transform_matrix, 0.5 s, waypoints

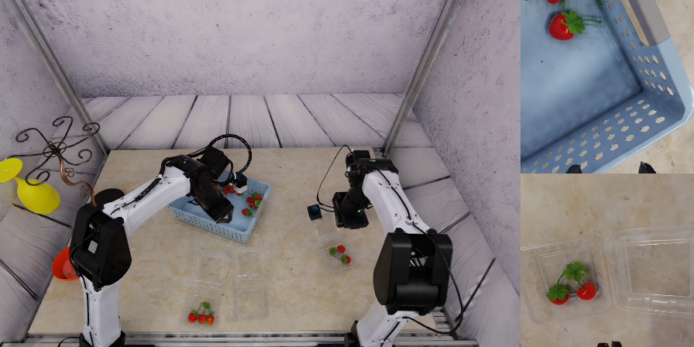R 315 -291 142, 6 13 -99, 99 12 8, 0. L 354 43 125, 8 -29 -95, -77 -63 12, 31. Camera -131 -67 874, 66 0 -75, 0 -100 -1
right matrix: -0.128 0.990 0.062 0.315 0.985 0.119 0.129 -0.291 0.120 0.077 -0.990 0.142; gripper: 0.000
left matrix: 0.634 -0.769 0.079 0.354 -0.725 -0.627 -0.286 0.043 0.270 0.124 -0.955 0.125; gripper: 0.031

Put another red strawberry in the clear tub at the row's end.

right matrix: -0.186 0.983 -0.012 0.285 0.969 0.185 0.163 -0.307 0.162 0.019 -0.987 0.143
left matrix: 0.510 -0.845 0.160 0.411 -0.764 -0.530 -0.367 0.022 0.395 0.065 -0.916 0.109; gripper: 0.032
